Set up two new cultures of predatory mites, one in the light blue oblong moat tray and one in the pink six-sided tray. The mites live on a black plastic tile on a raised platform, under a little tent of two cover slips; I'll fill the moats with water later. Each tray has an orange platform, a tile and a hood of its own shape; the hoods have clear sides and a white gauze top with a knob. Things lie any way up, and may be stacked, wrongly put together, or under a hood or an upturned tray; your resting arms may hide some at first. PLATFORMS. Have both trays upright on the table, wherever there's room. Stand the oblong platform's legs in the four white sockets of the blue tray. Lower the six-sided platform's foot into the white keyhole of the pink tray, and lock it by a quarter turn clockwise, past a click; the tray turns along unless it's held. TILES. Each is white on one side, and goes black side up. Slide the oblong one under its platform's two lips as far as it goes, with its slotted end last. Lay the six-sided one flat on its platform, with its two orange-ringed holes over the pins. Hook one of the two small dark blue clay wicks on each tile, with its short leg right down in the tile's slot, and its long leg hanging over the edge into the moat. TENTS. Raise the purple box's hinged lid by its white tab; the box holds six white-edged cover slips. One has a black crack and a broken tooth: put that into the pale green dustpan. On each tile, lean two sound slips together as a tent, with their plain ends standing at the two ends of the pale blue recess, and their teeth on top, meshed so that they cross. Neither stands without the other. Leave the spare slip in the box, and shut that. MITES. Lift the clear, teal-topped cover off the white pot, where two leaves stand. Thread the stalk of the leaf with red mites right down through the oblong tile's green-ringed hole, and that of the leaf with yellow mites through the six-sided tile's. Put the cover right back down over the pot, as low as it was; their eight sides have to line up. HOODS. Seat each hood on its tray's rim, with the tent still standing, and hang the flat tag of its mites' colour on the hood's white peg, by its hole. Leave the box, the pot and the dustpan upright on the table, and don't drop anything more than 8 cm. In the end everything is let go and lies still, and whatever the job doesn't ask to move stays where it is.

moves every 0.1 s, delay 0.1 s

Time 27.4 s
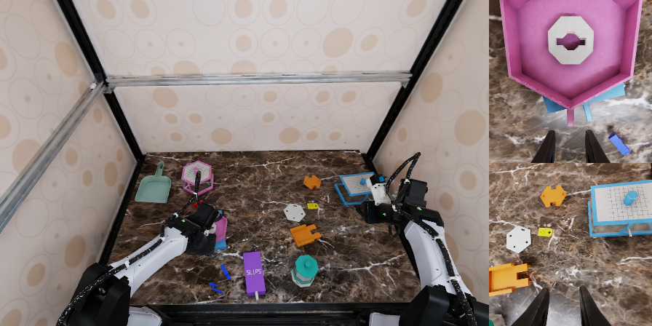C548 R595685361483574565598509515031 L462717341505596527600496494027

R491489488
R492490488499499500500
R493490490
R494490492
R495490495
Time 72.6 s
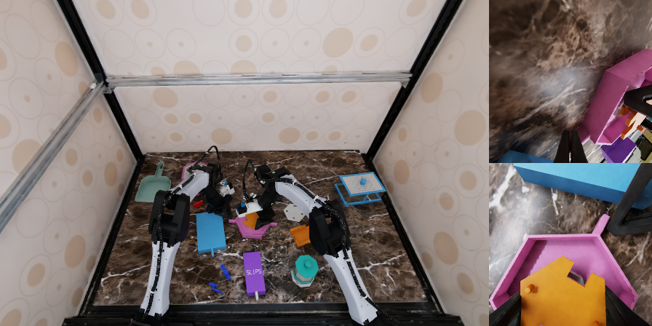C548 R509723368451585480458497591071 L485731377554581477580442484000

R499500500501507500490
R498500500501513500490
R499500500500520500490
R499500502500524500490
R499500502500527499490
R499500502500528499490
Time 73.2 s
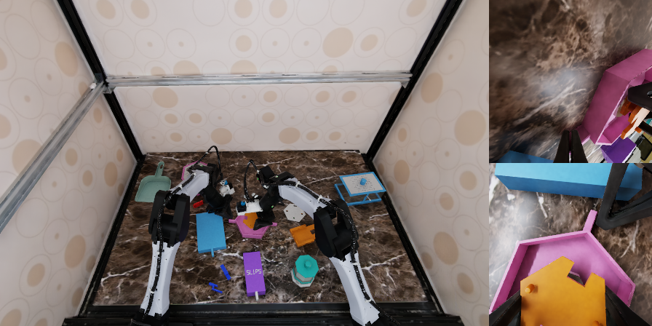C548 R508723368447584490475496597071 L485731377554581477580442484000

R499500502499529499490
R499500502499529499490
R500500501499529499490
R500500501499530499490
R500500501499530500490
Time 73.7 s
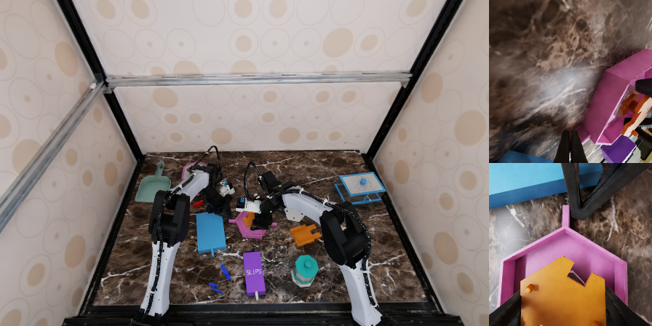C548 R506723368447584509512496599071 L485731377554581477580442484000

R500500501499530500490
R501500501499530500490
R501500501499530501490
R502500500499530501490
R502500500499530501490
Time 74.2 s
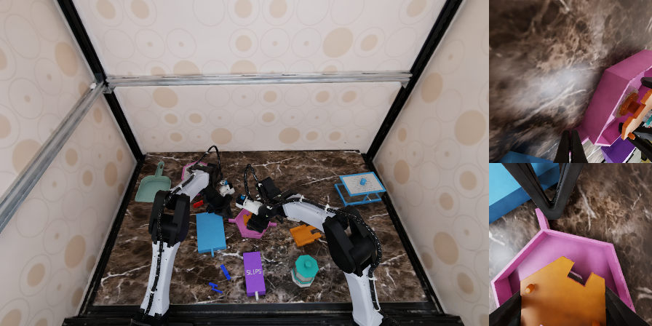C548 R505724369453585525541496591071 L485731378554581478580442483000

R502500500499530501490
R503500500499530501490
R503500500499531501490
R504500499499531501490
R504500498499531501490
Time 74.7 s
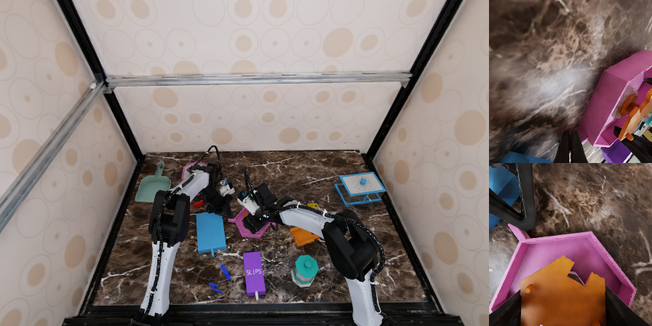C548 R503724370465585539570496571071 L485731378554581478580442483000

R505501498499530501490
R505500498499529501490
R505501498499528502490
R504501498499520501490
R504501497498512501490
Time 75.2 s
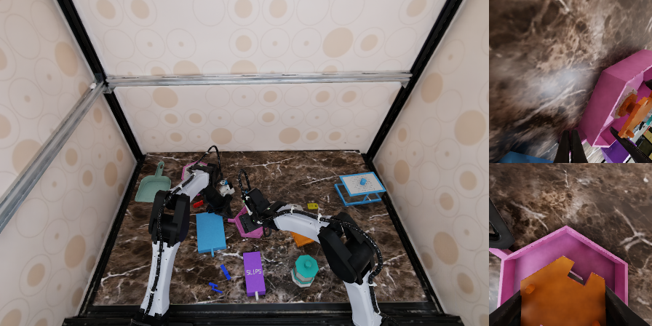C548 R502723372479584550590496544071 L485731378554581478580442483000

R504501497498506500490
R503501497498503500490
R503501498498503500490
R503501498
R503501498
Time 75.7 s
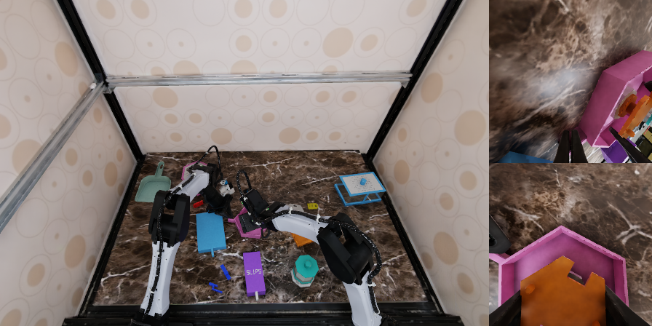C548 R502723372482585550592497538071 L485731378555581478580442484000

R502501498
R502500498
R501501498
R501500498
R501500498
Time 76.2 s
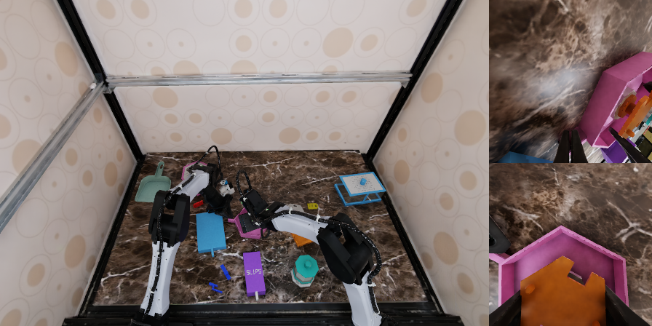C548 R502723372483585550593497537071 L485731378555581478579442484000

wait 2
R501501498
R501501498
R501501498
R501501498500499500514
R501501498500499500512
R501501498500499500511
R494493505503499502500 L500501503
R489487510505499504500 L500501505
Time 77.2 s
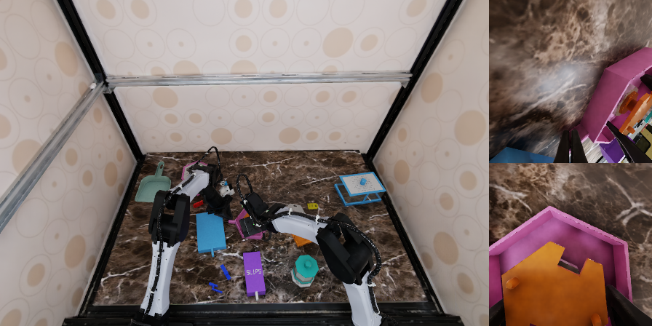C548 R505727368486588546593495536082 L485730376554580475580442485000

R490487510505499504500 L501501506
R490487511505499504500 L501501505
R491488510505499504500 L501501505
R493491507504499503500 L500501505
R496495504 L500500503
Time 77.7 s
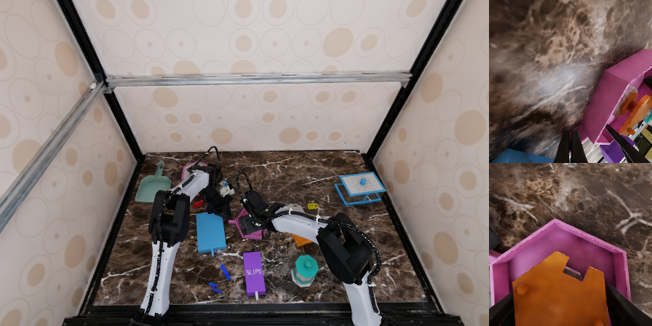C548 R504725370484586549593497536082 L485730377554581476580442484000

R498497502
R499498501
hold
hold
hold
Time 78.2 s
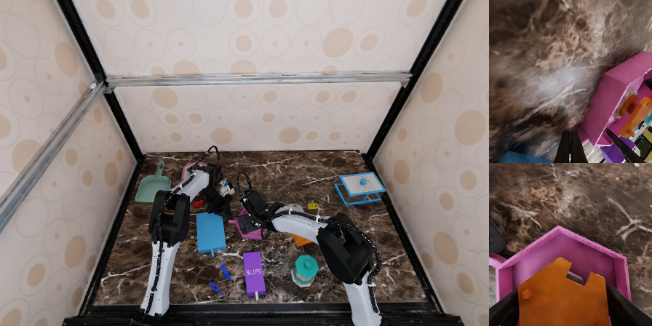C548 R503724371483585550593497536082 L485731377555581477580442484000

R499495501 L499497503
R497491501501500501500 L498494505501500500500
R498488499 L496490506
R501487495 L494485505
R506480490 L490476503
R509470486499500499500 L486470502499500500500
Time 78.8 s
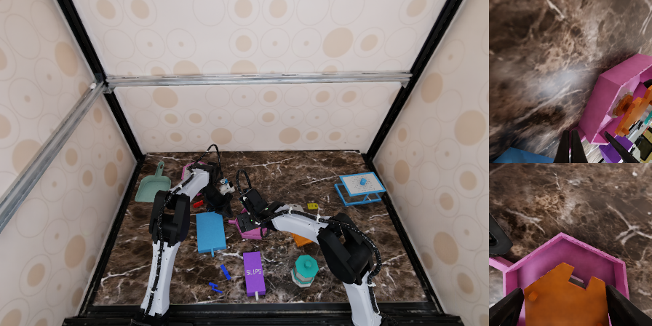C548 R502723372482584551593498537082 L485729378554581477580442483000

R513463488498500499511 L480468499501498501500
R517462490498501499511 L477470496503496502500
R527469497496502497507 L470470488507494503500
R537476500493502496500 L465462487513491504500
R535483501493502496500 L471461495516492503500
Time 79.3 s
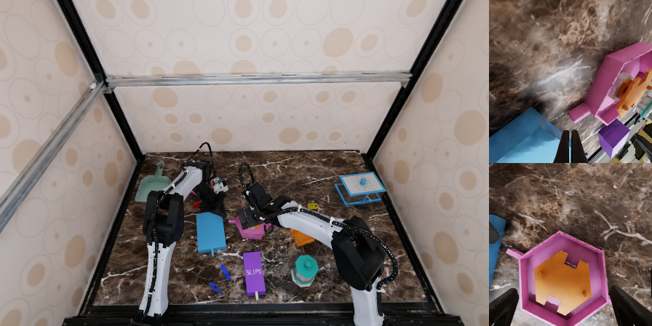C548 R507711371484585550593497536093 L476723374553582479582444489000

R539488502492501497500 L471461502519491503500
R539491501491500497500 L471467503519491503500
R540492501491500497500 L469473498517490504500
R542495503491500497500 L466469498518489505500
R543499504491500497500 L465466500520489505500
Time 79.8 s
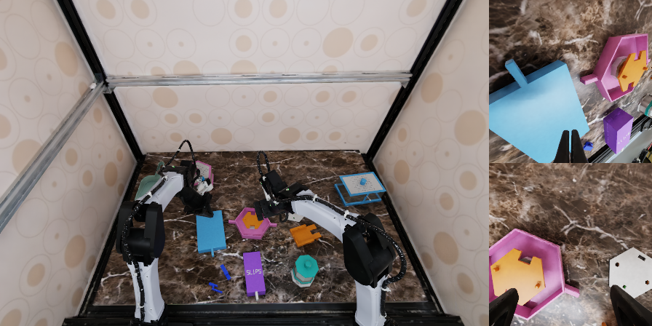C548 R521709376489589544595496532093 L466714370551586496585449489000

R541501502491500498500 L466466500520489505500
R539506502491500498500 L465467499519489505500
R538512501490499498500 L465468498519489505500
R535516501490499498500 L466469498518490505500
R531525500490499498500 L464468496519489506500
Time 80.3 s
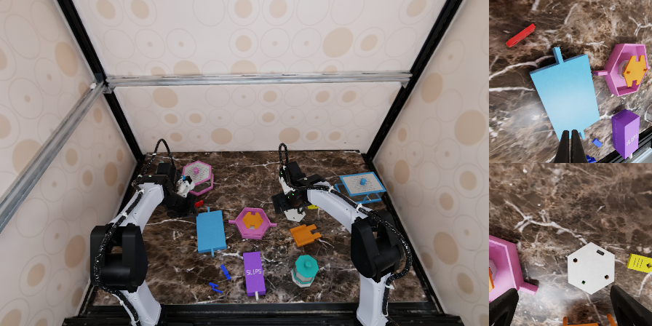C548 R538710381493592538596496528093 L453705367546587518589455493000

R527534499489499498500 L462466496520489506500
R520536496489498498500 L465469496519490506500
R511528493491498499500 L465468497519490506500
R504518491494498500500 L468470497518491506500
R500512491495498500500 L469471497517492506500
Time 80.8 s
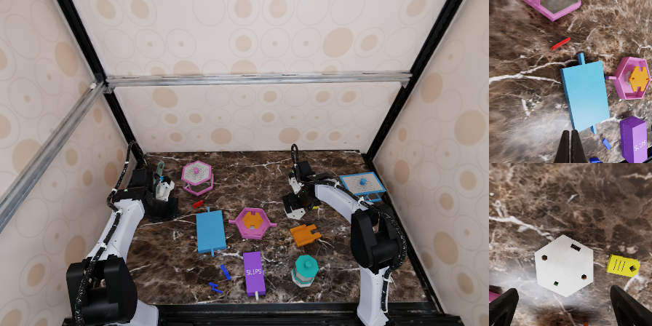C548 R548717384496595532596495527093 L439696362537584539592460500000

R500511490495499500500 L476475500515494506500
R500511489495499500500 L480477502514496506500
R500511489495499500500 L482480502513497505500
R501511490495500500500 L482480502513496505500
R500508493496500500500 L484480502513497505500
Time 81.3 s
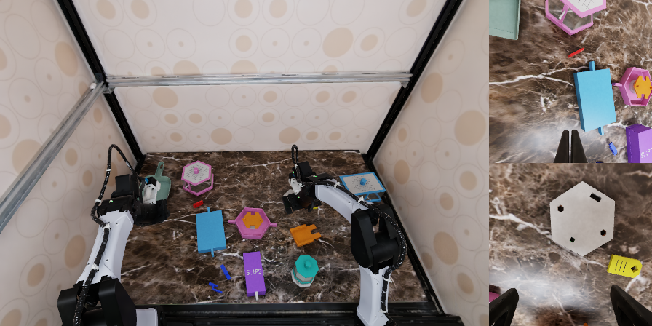C548 R548718383495595531596496528093 L431692360531581549593463504000

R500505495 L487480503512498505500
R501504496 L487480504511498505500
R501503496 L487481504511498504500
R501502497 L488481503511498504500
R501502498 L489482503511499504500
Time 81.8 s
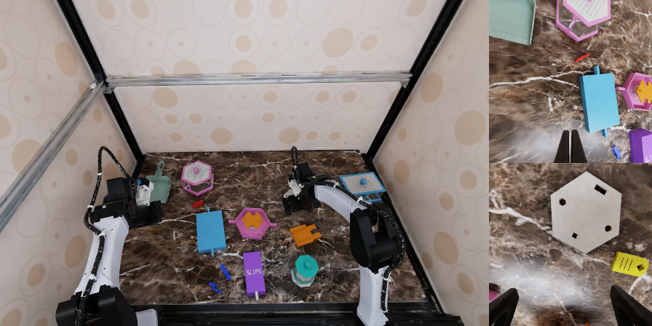C548 R548719382495596529596497529093 L428690359528580554593464506000

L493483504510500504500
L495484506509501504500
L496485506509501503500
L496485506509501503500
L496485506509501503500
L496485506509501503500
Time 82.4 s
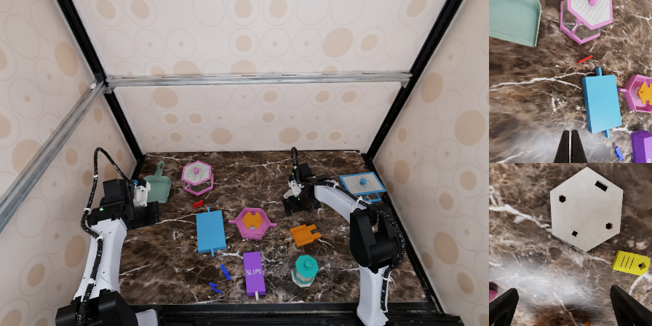C548 R548720382495596528596497529093 L427689359526579556593465506000

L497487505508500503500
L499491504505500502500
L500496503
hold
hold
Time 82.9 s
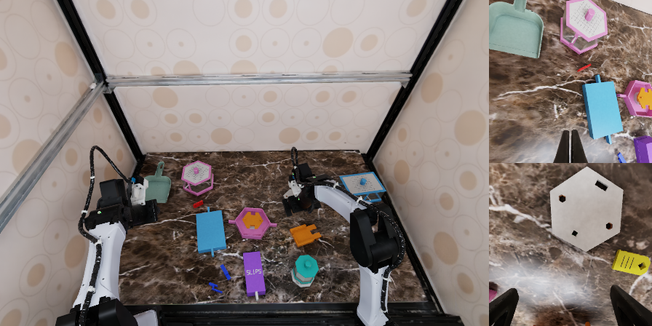C548 R548720382495596528596497529093 L426686360524575561594467504000

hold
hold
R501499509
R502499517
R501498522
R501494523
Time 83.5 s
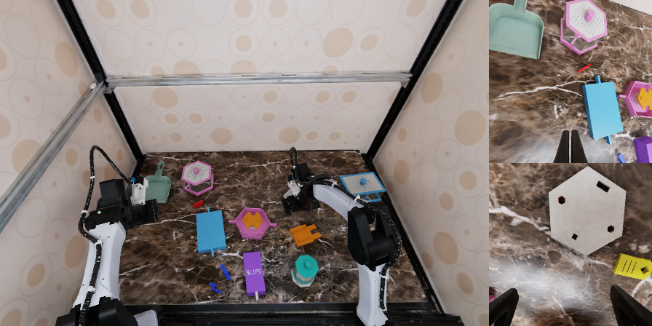C548 R548721384495596527596497528093 L426685360524575562594467503000

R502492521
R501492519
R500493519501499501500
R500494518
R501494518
